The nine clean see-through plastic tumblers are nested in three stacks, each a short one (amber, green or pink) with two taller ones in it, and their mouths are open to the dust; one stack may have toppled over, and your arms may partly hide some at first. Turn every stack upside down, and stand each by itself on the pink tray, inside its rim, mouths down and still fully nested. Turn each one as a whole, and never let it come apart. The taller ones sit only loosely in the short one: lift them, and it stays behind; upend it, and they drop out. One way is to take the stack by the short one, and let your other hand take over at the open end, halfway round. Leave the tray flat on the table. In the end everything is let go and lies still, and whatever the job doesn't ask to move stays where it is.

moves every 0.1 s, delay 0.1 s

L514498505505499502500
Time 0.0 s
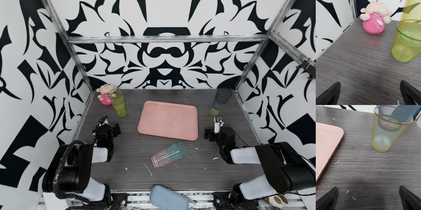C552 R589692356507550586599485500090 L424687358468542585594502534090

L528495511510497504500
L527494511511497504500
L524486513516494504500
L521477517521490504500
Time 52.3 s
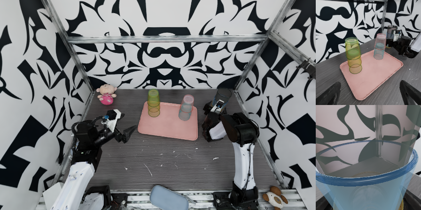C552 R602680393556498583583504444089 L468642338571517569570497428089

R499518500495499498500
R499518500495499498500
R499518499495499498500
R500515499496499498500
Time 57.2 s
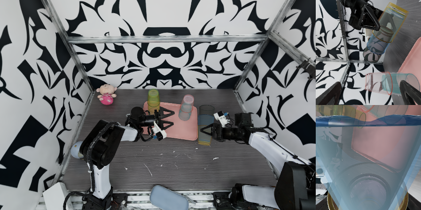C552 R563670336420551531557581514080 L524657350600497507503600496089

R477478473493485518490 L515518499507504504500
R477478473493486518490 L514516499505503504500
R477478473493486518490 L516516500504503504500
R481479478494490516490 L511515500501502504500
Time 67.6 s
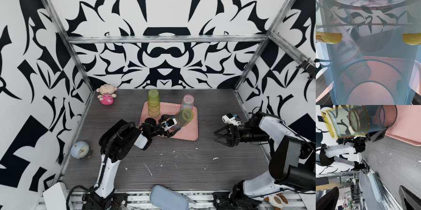C552 R570656323406532511533594510089 L530680360589510545539534415079

L478480516484485488490
L479481515485486488490
L480482515487486488490
L481486513489488489490
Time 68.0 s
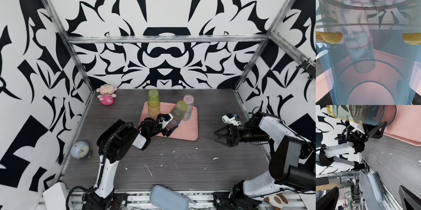C552 R570656323406532511533594510089 L525683364582516554553512416079

L482490512491489490490
L487496509497492491490
L490500506502495493490
L494504503505497495490
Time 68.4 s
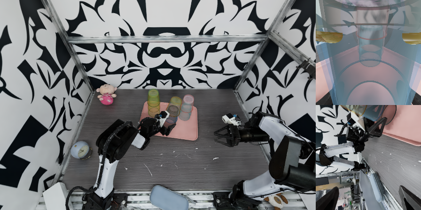C552 R570656323406532511533594510089 L522686366578520560562497421079

L495503502506498496490
L495492503508498495490
L495492502508499496490
L495495502507499497490
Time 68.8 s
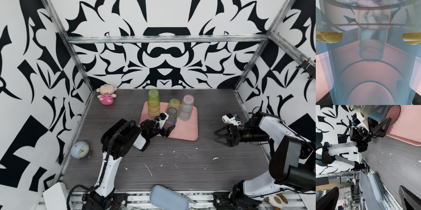C552 R570656323406532511533594510089 L522691366577520561562496422079

L495498502506499497490
L495501502505499498490
L495503502505499498490
L495505502504499499490
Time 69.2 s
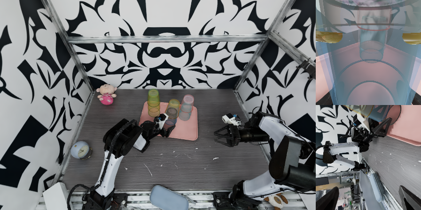C552 R570656323406532511533594510089 L522691367577516561562497422079

L495505502
L495504502
L495504502
L495504502
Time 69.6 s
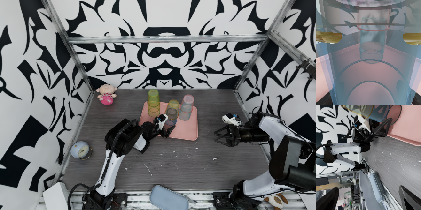C552 R570656323406532511533594510089 L522692367578513561562498422079

L495504502
L495504502
L495504502
L495504502
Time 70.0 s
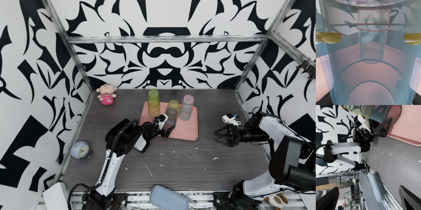C552 R570656323406532511533594510089 L522692367578513562562498422079

L496504501
L497504501
L498503500
L498503500
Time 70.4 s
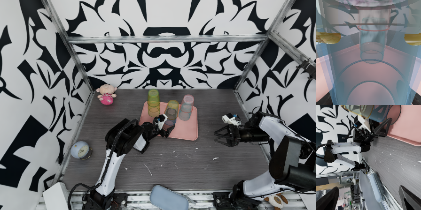C552 R570656323406532511533594511089 L521692367578512561562498422079

L498503500
L498503500
L498503500
L499503500
L499503499
L499503499
L499503499
L499503499
L499503499
L499503499
L499503499
L499503499
L499503499
L500502499499500501514
L500503499499500501511
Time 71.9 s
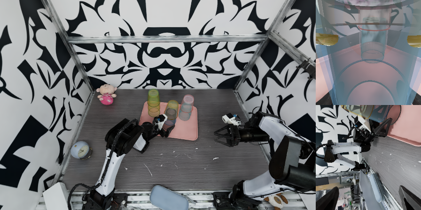C552 R570656323406532511533594511089 L521692367578512562562499422080

L500502499499500501510
L503502497
L503502496
L503502497
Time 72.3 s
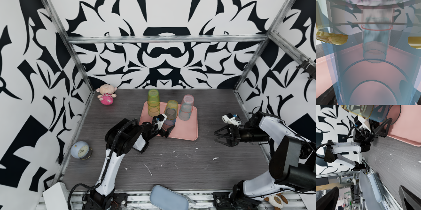C552 R570656323406532511533594511089 L520692368577512563564499423089

L501497495
L498493493
L488487485498501501500
L480481479498501502500
L475473476499502502500
L477463479502503500500
